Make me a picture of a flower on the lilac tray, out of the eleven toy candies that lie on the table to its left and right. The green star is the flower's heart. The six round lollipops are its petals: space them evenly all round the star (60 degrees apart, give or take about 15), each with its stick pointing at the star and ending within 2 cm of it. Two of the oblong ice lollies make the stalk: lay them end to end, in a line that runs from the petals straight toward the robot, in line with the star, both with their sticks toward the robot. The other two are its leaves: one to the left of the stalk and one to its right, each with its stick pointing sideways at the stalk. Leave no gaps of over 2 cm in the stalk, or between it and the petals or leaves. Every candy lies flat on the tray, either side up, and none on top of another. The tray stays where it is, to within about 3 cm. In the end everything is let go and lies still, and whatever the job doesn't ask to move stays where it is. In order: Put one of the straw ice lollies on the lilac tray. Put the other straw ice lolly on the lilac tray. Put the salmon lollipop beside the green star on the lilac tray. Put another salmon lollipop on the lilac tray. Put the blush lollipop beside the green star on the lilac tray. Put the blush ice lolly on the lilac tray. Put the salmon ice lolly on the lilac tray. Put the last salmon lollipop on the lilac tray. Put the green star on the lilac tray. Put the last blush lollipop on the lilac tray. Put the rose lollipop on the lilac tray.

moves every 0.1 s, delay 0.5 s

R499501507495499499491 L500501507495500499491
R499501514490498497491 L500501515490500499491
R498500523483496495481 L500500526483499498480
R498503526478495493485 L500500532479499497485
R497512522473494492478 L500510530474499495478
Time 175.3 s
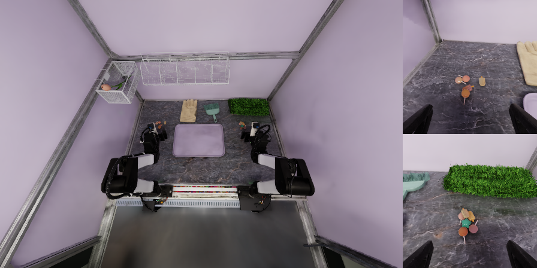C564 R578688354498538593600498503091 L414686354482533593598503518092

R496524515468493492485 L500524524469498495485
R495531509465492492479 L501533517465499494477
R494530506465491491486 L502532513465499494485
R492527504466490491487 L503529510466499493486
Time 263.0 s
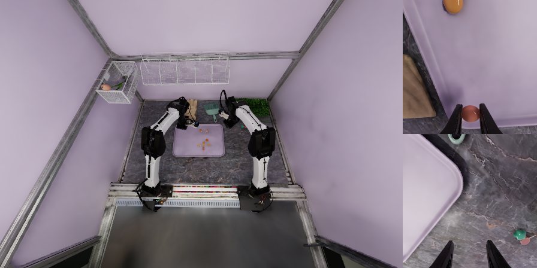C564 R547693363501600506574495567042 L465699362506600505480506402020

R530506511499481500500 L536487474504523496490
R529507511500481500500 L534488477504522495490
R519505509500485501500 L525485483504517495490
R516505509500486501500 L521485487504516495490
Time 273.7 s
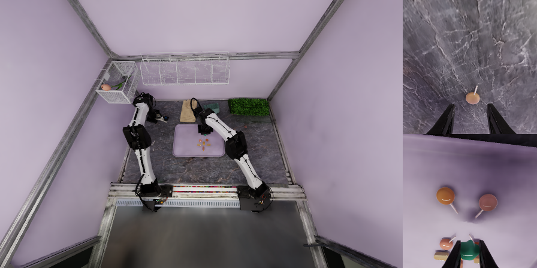C564 R501703350499600498599502511024 L405702380497600509479508403038

R493493508505504502500 L487495506503495503500
R494493508505502502500 L488495505503496503500
R494493507505501502500 L488495504503496503500
R495493507505501502500 L488494504503496503500
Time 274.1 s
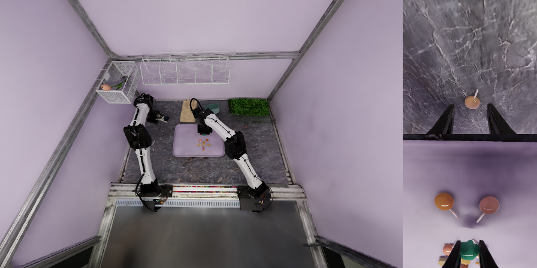C564 R500705350499600498600501503024 L404705381497600508483507402038

R496493506505501502500 L489495503502497502500
R498493504504501501500 L493495502
R500493503 L496495503
R501491502 L500497502
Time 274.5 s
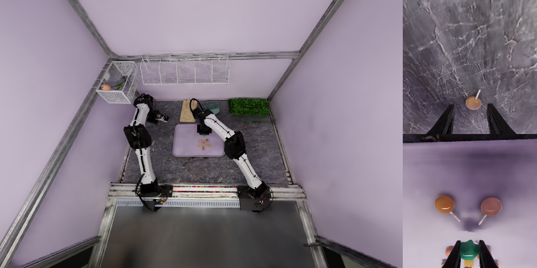C564 R499705351498600498600502500024 L403705381496600509486508401038

R502491502
R502491501 L502501499
R501492501 L502501499
R501493501 L502501499
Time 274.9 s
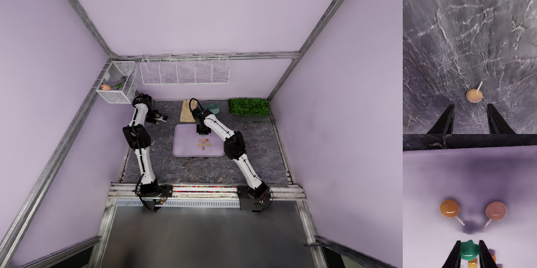C564 R498706351497600500600503499024 L400705382494599510488509401038

R501497500 L502501499
L502501499
hold
hold
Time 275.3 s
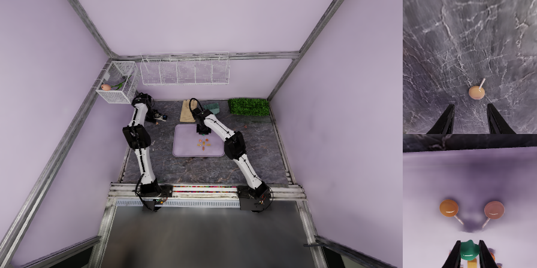C564 R498705352497600501600503498024 L400704383494599511489510401038

hold
hold
R500506499499499499500 L504506498498503500500
R499511499 L508512496496505500500
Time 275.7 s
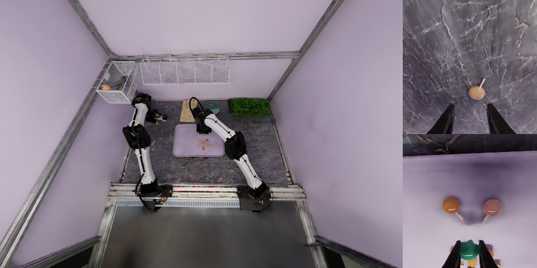C564 R498704352497600502600503498024 L400704382494599511489510401038

R500514498498499498500 L507517495495505499500
R501518498497499498500 L507520495495504499500
R501520497496500497500 L506518495495503499500
R501522497496500497500 L505515496496503500500
R501524497496500497500 L504512496497503500500
R500525498496499497500 L504511497497503500500
R501527497496499497500 L504510496497503500500
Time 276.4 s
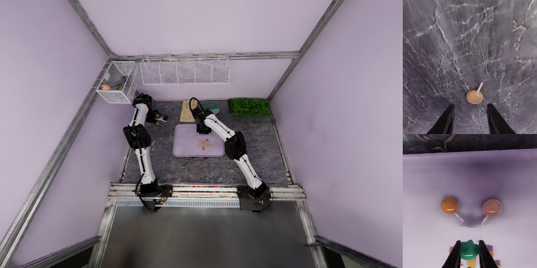C564 R498704352497600502600503499024 L401706382494599509488508401038

R501527497496499497500 L504512496497503500500
R501527497496500497500 L504512496497503500500
R502528496495500496500 L504514495496503499500
R503530495494499496500 L504517495496503499500
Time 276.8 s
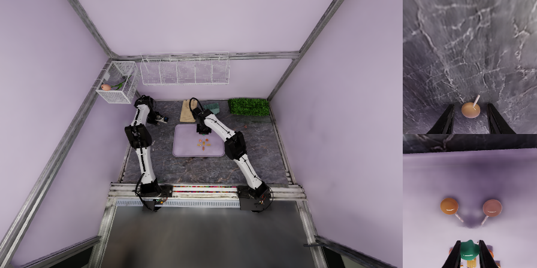C564 R498705352498600502600502499024 L401710381494600506487505401038

R502530495495499496500 L504519494495503499500
R501525497496499497500 L504519494495503499500
R500521498497500498500 L504519494495502499500
R500520498497500498500 L504518494495502499500
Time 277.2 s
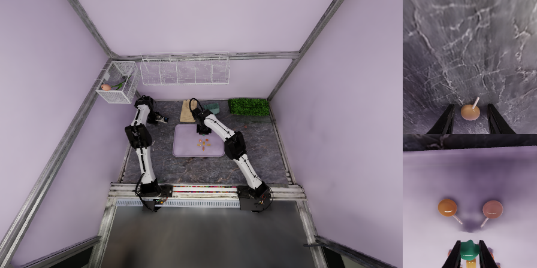C564 R498706351498600501600502498024 L401710381495600505487505401038

R500520498497500498500 L504518494496502499500
R501520498497499498500 L504519494496502499500
R501520498497499498500 L504519494496502499500
R500518498497499498500 L504518494496502499500
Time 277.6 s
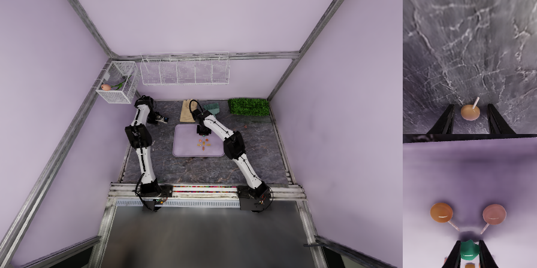C564 R499709351500600499600500498024 L401710381495600505487504401038

R501515498497500498500 L504518494496502499500
R501515497497500498500 L504518494496502499500
R501515497497500498500 L504518494496502499500
R501515497497500498500 L504518494496502499500
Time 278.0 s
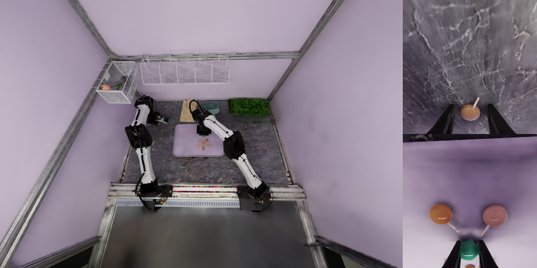C564 R499709351500600499600500498024 L401710381495600505487504401038

R500508498499499500500 L504518494496502499485
R499501500500499501500 L504518494496502499485
R499501500500500501514 L505518496497502499479
R499501500500500501512 L505518499498502499487
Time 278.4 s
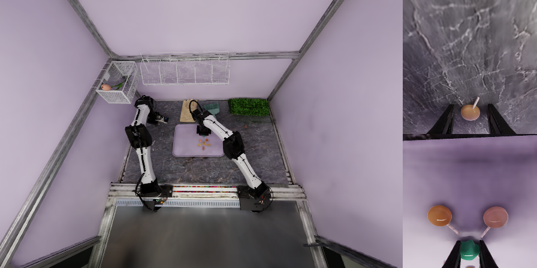C564 R499710351501600498600499499024 L401710381495600505487504401038

R500502500500500500508 L505517501499502498492
R503502500 L505517501499502498492
R503502500 L505517501499502498492
R504502500 L505517501
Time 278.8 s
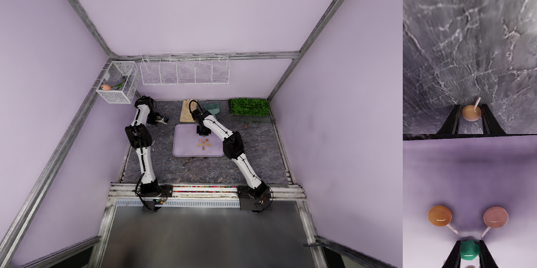C564 R498710351501600498600499499026 L401711379494600502487501401023

R502486502502500502500 L504493506504502499490
R499471504505500504500 L504469512510502500490
R504458502505500504500 L507456507510501500490
R508446500505501504500 L511442502510499500490
R517444505505501504507 L522441499509498499490
R526449510504501503507 L531447497507496499490
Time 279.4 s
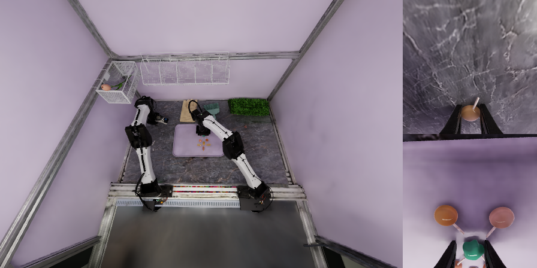C564 R497710351500600499600500499035 L401711379494600502487501401021

R535462515503501502500 L540462495504495498490
R541474517 L545474494502494498490
R541480516501500500500 L545480492501493498490
R538478517 L544479493502492498490
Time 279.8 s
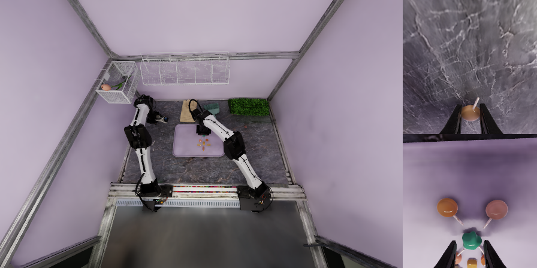C564 R498705351498600500600502499037 L402705379493600505487505401021

R535476516504498501500 L542476493504491498490
R535474515504498501500 L541474494505491499490
R536474515505498502500 L540473493505491499490
R536475517506498502500 L540474495506491499490
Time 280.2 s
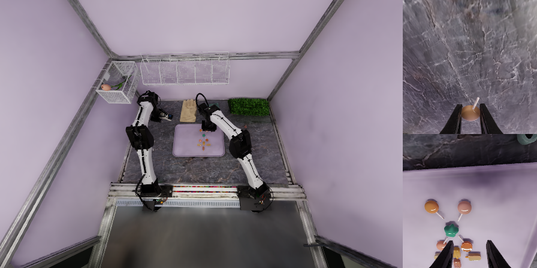C564 R509699355498600501600502495042 L414699379494600507489506401021

R538476516505498502500 L539476492505491499490
R537476517506498502500 L538477490505491499490
R537477515506498501500 L538476490505491499490
R537477513506498501500 L538476489506491499490
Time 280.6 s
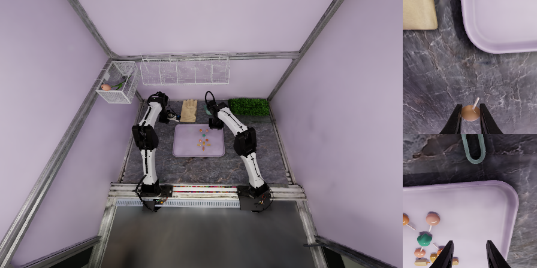C564 R521699360499600499600501494042 L429699376495600504494504400021

R537476513506498501500 L537475489506491499490
R537476512506498501500 L537476488506491499490
R538476511506498501500 L537476488507490499490
R539477509506498501500 L536477486506490499490
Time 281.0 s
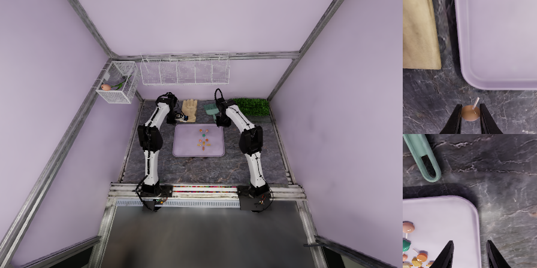C564 R534699363499600499600500492042 L442699373495600503499503400021

R539478509506498501500 L536478486506491499490
R539480509506498500500 L536479487507491499490
R538483509506498500500 L535482485506491499490
R538486508506498500500 L536485485507491499490
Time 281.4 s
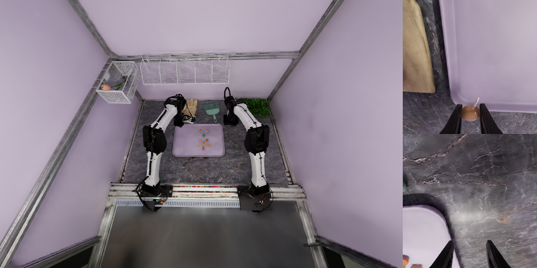C564 R547699366500600499600500491042 L455699368494600502505503400021

R538489508506498500500 L535487487507491498490
R536489509507498500500 L532488490507491498490
R525486509507498500500 L522485496508492497490
R520486509507497500500 L518488499508492498490
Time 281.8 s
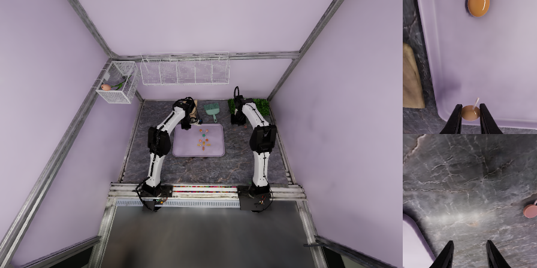C564 R560699367500600498599500489042 L467699362493600501510502401021

R516486510507498500500 L515490499507492498490
R514488508506498500500 L515489500507494498490
R512489508506498500500 L514492500506494498490
R512491507505499500500 L511494501506495498490
